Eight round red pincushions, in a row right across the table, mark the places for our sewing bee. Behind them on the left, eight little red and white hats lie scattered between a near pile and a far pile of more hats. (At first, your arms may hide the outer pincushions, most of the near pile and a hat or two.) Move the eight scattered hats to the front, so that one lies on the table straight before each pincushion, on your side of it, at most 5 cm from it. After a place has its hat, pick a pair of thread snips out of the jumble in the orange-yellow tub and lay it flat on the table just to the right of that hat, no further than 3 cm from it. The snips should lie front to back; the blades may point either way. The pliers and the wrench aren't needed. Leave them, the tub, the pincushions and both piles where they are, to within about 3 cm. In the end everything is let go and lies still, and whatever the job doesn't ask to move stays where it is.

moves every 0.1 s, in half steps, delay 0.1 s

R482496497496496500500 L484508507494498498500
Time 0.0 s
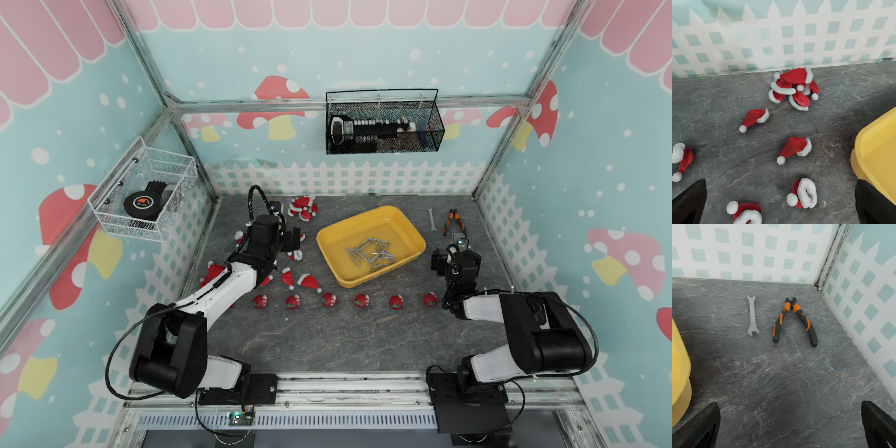C551 R596694375530536588595481476094 L455676386504551586600503494095

R461490492494494500500 L469518512490494499500
R439484488490490499500 L447530521480488497500
R425474485490490499500 L436534530474486496500
R425474481486492499500 L432532532469484492500
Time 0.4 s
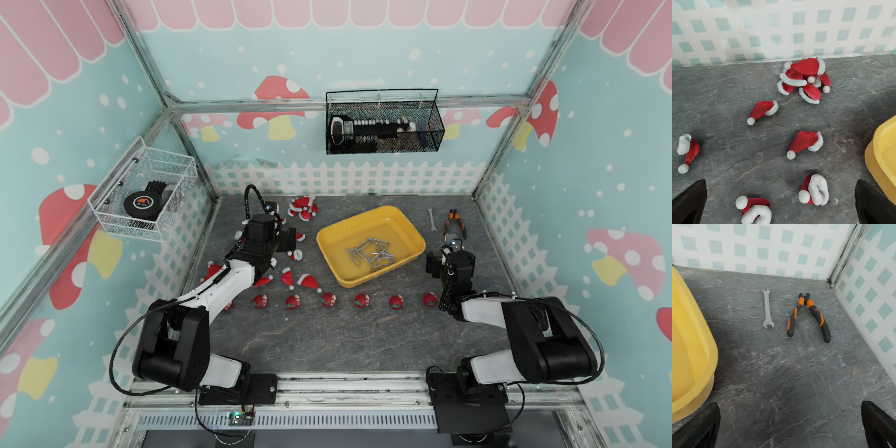C551 R589695373524540588596480483094 L450680387500556583600503498095

R426478476484492499500 L434534530465482490500
R430484472482492497500 L435542524461482490500
R432488468480492497500 L435546520457482491500
R432488468478492495495 L433550516455480489500
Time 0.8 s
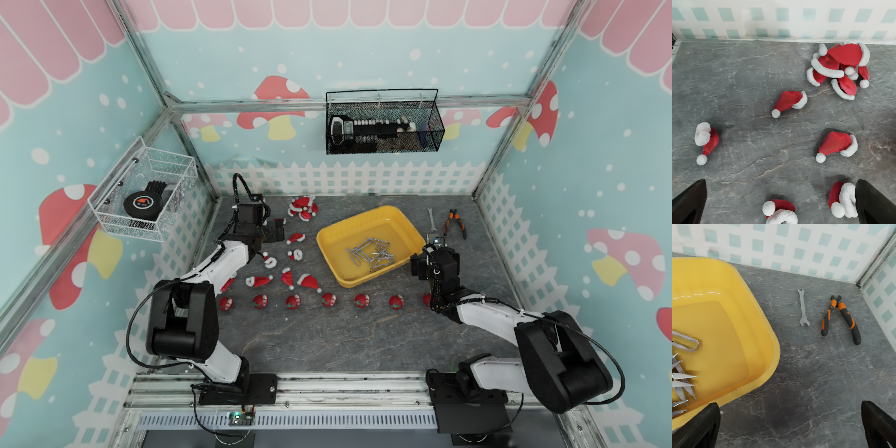C551 R573691370514547587597478496094 L437685394494570571600500509095

R432486468478492495495 L431550512453478489500
R434486468478492495492 L432550510453478489495
R434486466478492495492 L432552506453478489495
R434486464478490495492 L432552504453480489492
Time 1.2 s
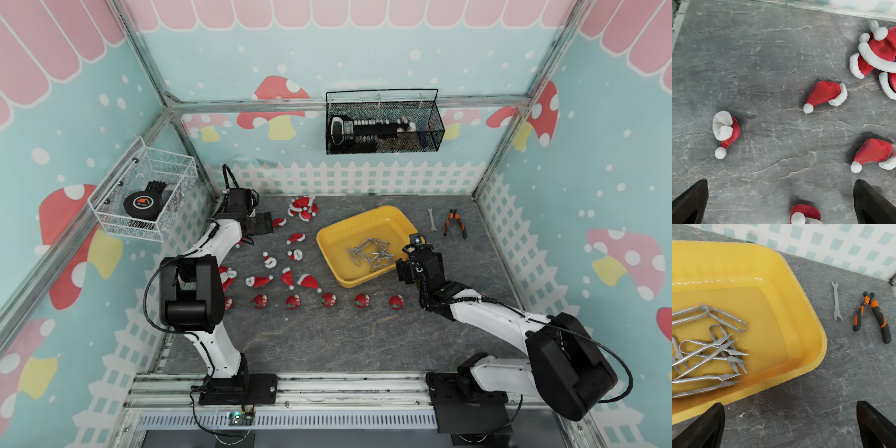C551 R561690366507556583597477507086 L427690399490581557598499519091

R434486466478490495492 L432554500453480489492
R434492466476488493495 L434552498455480489492
R432498468473488492500 L436552496455482491492
R428498470474486494500 L447544491461484490492
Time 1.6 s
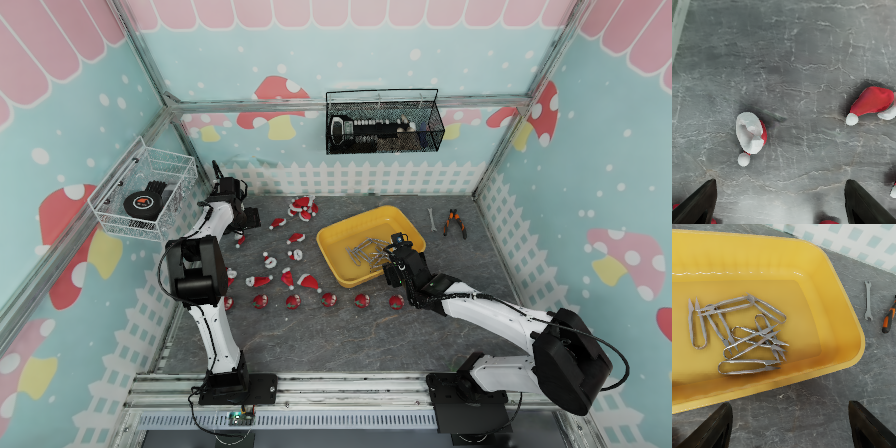C551 R546687361499565576595477521077 L414698405488592539595499530078

R424496473474484494500 L459538486467488492492
R422496475474484496500 L479526477476492493492
R420496475474482496500 L493516476482494495492
R419498479472482496500 L499510478488496497492
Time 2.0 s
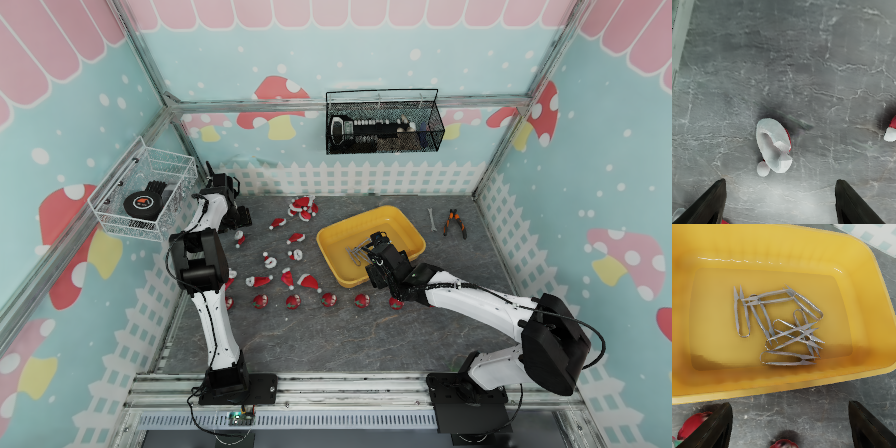C551 R532686358494574567592478533077 L409701405489595528594501534066

R419500481472480494500 L499508486492496496495
R417500485472480494500 L497508488492498496500
R417502485474480494500 L497508490494498498500
R417502487474478494500 L498508492494498498500
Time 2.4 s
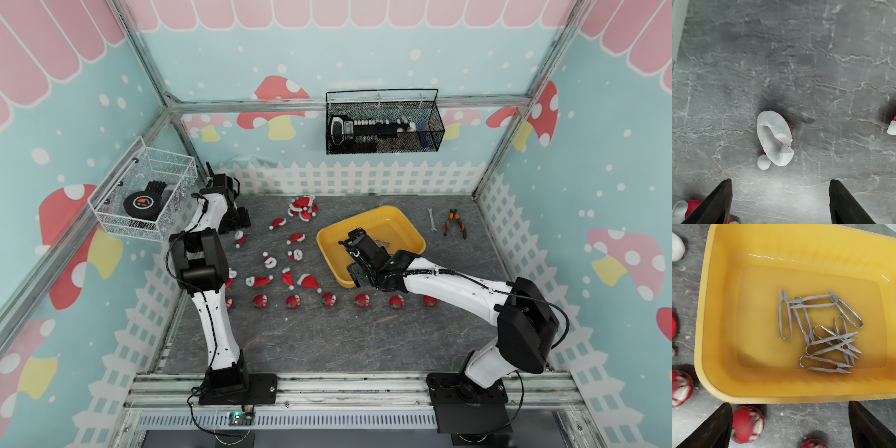C551 R520685358489580558588481544077 L409702404489596527594501535062

R417502489474478494500 L498506494
R419504493474478494500 L496504496
R419508493473476492500
R421516491473476492500
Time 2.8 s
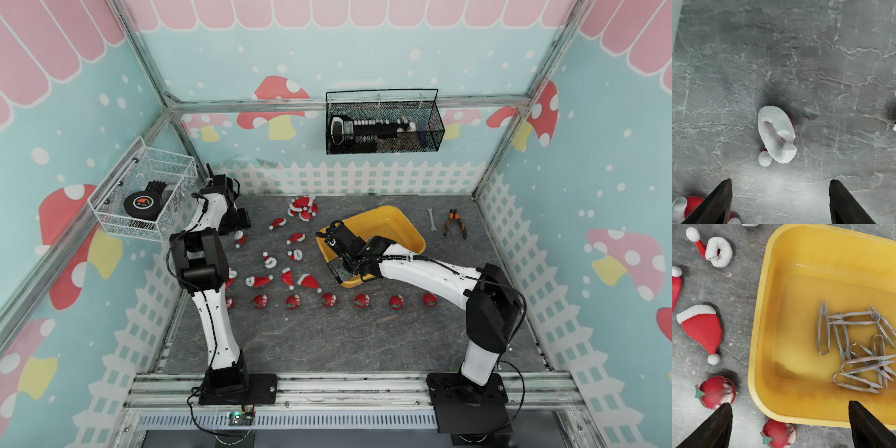C551 R503685359483587546582487555077 L409703403490597524594501535062

R421522489473474492500
R425532486473474492500
R427538484473476490500
R433550482475476489500
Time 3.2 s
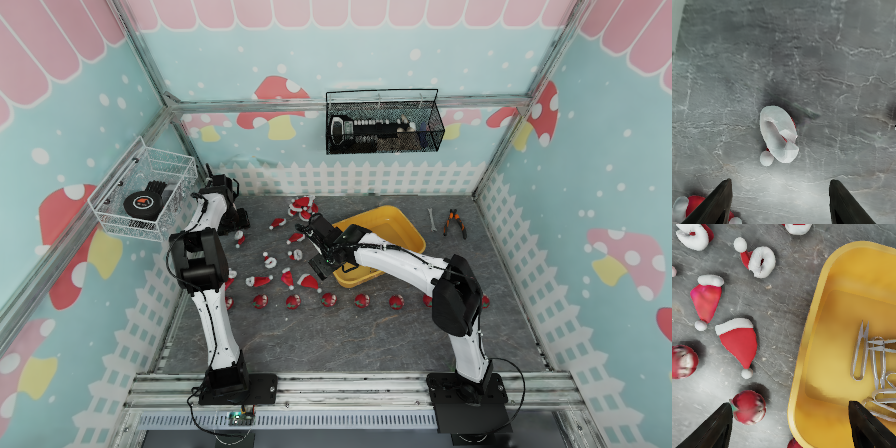C551 R491688361480591536577492564077 L409703403490597524593501536062

R443554479477478491500
R467546478481482491500
R477540479484484493500
R479534485488486495500
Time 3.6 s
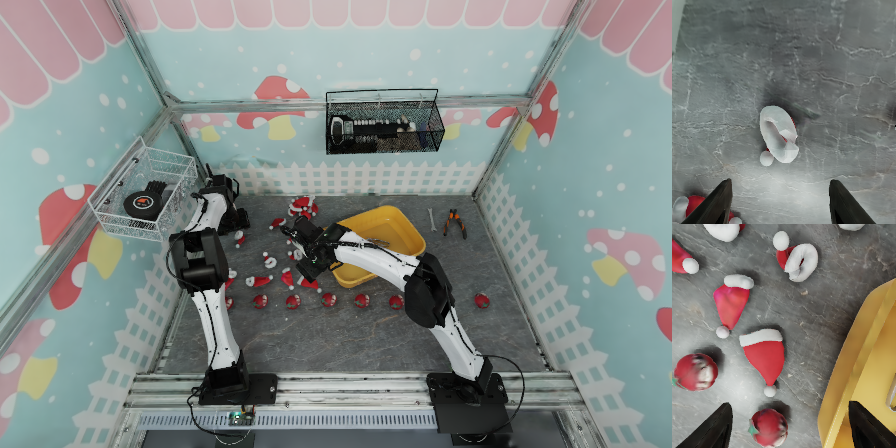C551 R482696360479594526571496571077 L409703403490597524593501536062

R477532487490488495500
R481534487490490495500
R485530485492490494500
R489524485492492494500
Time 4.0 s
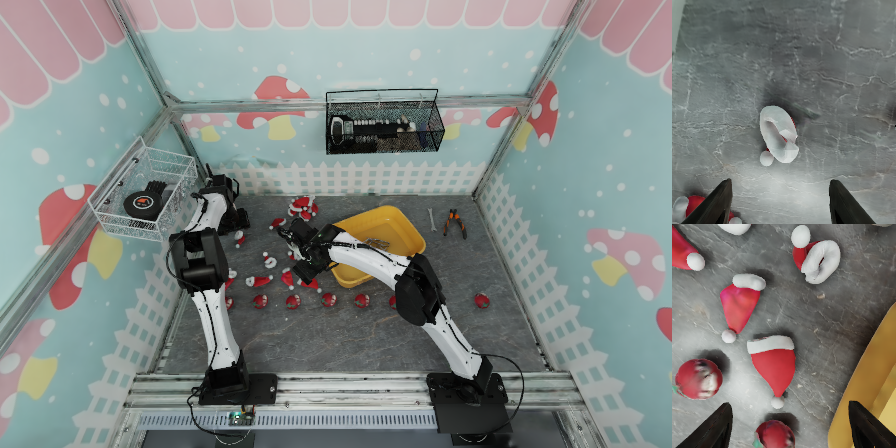C551 R479701360479596520568499574077 L409703403490597524593501536062

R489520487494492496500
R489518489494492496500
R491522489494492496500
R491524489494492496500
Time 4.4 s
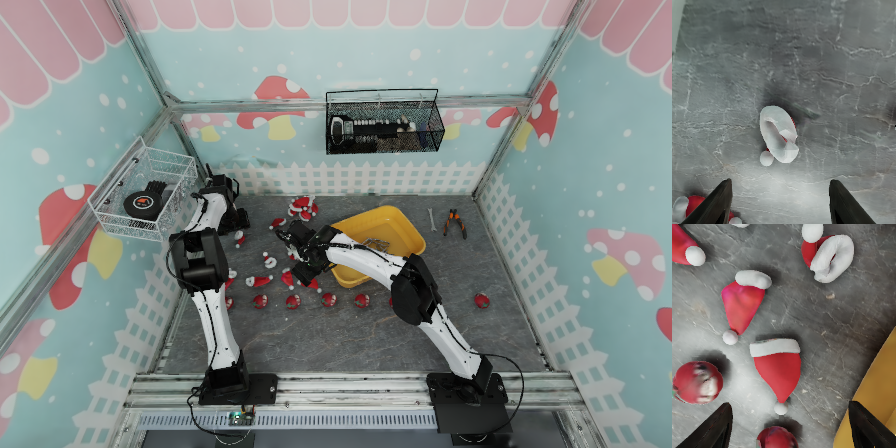C551 R478703360479596519566500575077 L409703403490597524593501536062

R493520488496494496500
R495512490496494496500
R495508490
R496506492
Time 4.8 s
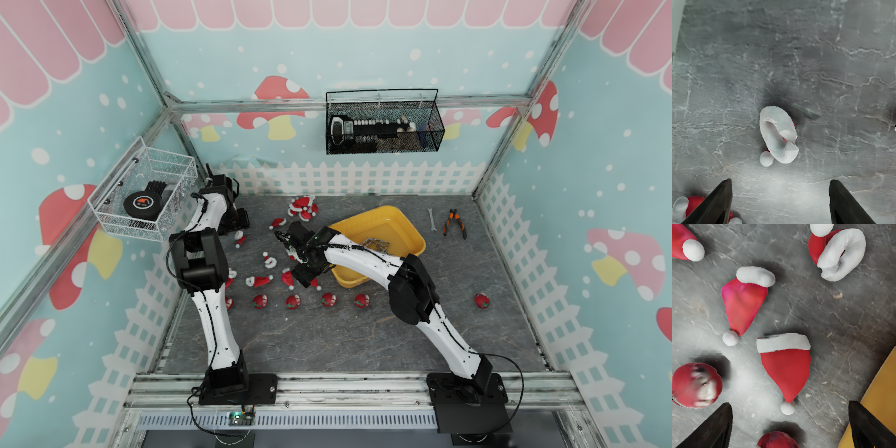C551 R477704360479596517566501575077 L409703403490596524593501536062

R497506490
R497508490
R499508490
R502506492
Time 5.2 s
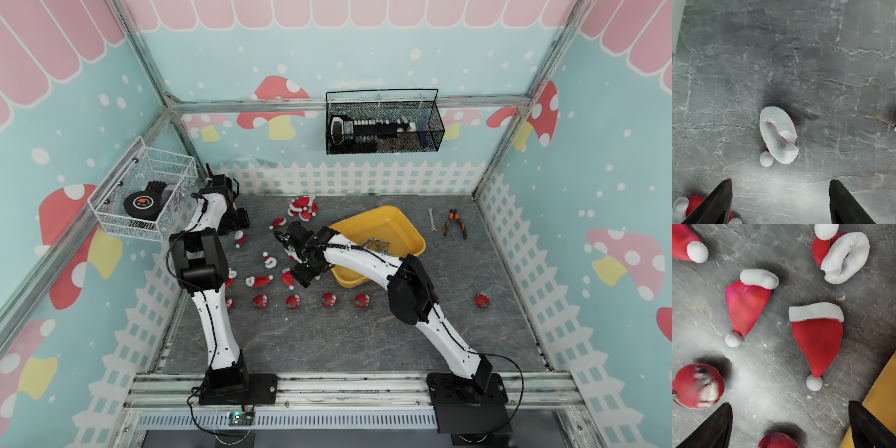C551 R477705359480596517565501576077 L408703403490596524593501536062

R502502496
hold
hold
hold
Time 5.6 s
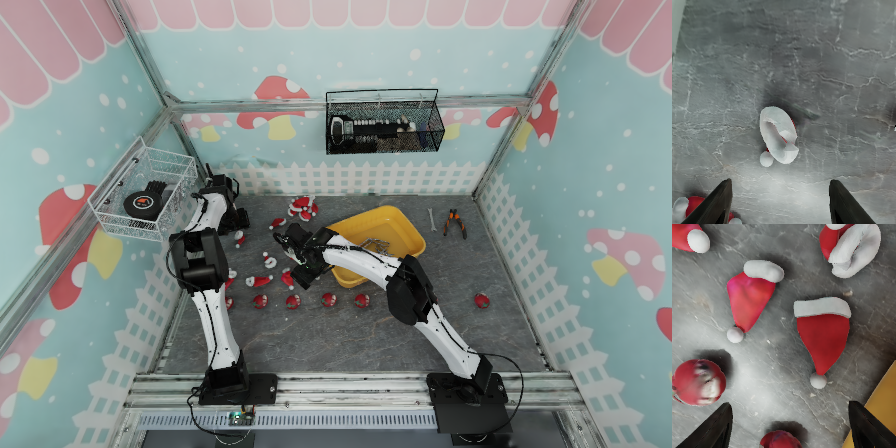C551 R477705358481597515564501577077 L408703403490596524593501536062

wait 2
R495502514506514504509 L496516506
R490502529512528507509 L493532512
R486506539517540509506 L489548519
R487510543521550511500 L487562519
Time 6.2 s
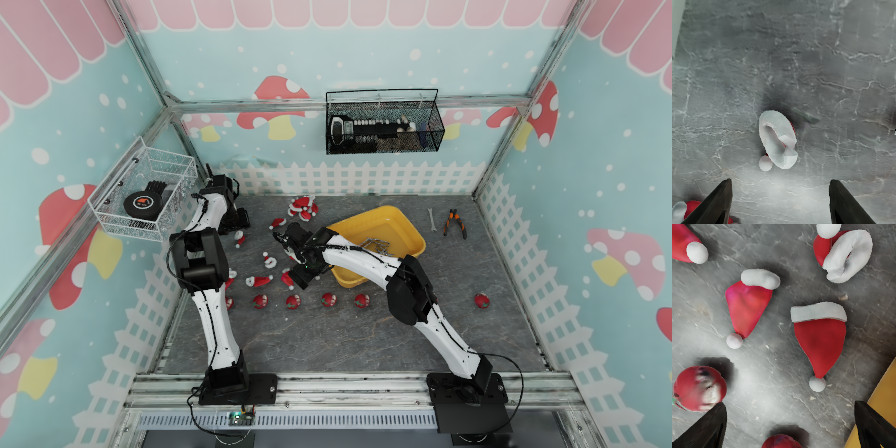C551 R476705360479596518568501574085 L408704404490596525593501536062

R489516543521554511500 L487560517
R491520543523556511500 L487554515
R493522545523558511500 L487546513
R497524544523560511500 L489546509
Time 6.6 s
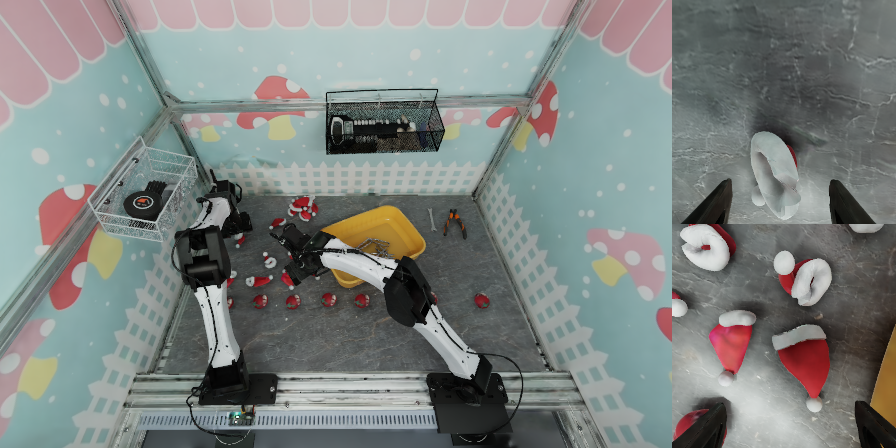C551 R473706365480592533584498554085 L407713407490596525593501536062

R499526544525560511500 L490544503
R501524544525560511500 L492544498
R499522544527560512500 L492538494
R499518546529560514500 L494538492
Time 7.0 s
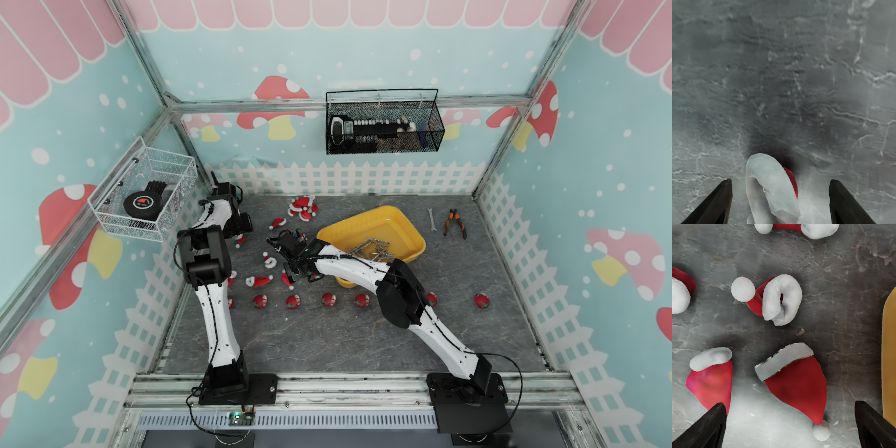C551 R472712369488589544595497532085 L407716410489596527593501536062

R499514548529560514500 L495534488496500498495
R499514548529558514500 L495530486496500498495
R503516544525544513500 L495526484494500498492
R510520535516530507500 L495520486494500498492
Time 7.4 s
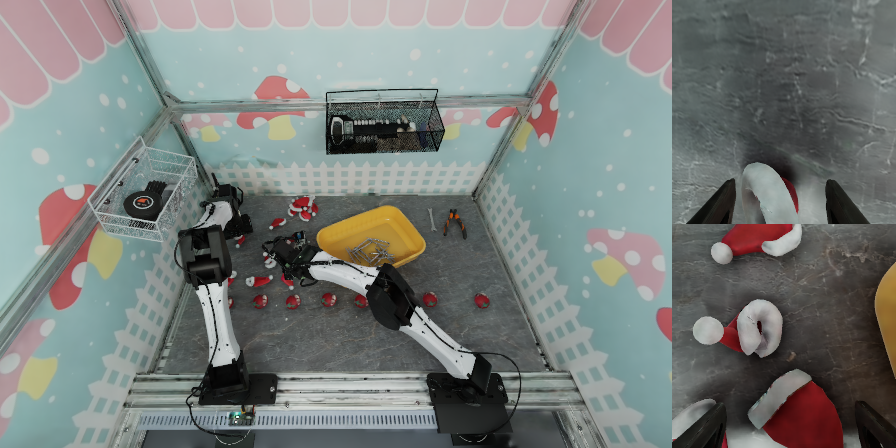C551 R470716374494584554599500511085 L407718410489596527593500535056

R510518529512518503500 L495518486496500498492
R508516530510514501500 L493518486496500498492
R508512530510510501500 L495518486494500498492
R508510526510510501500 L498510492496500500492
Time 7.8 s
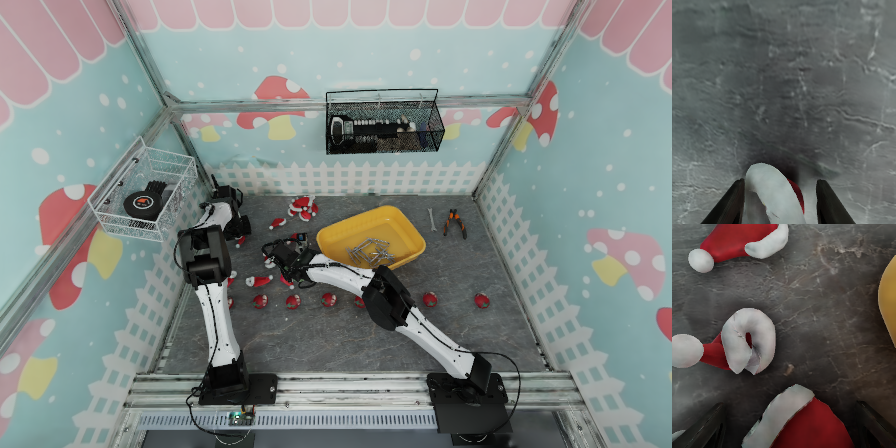C551 R470719375496582557600501505085 L406719409490596526593500536044

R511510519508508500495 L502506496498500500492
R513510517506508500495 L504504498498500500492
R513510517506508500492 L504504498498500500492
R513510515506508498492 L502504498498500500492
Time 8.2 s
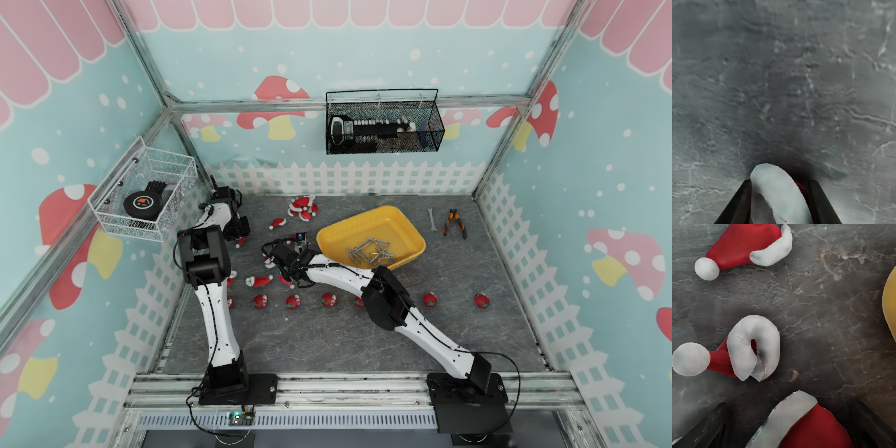C551 R469719376496581558600502505080 L406720408490596526593500536034

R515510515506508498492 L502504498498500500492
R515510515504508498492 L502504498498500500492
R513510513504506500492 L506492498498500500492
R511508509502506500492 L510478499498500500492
